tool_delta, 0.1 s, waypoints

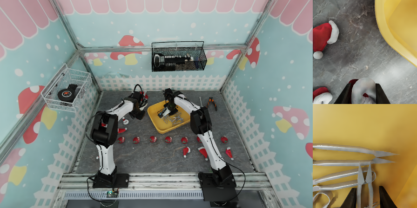R 97 865 594, -11 99 11, -60 -15 79, 31. L -126 815 530, 12 97 22, 88 1 -48, 33. Camera 884, 0 78 63, 100 0 0

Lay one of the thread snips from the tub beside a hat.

R499497504500501500489 L458556487503500485495
